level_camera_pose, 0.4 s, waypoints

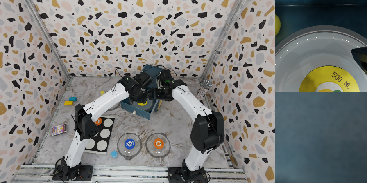R 122 692 534, -23 88 41, 97 20 12, 94. L 20 671 505, 18 90 40, 91 1 -42, 0. Camera 866, 0 77 64, 100 0 0
R530673383477588541597520512094 L505668376518590540591501458000

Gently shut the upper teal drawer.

R533643388482575564598519505094 L502640366539568562590486459000
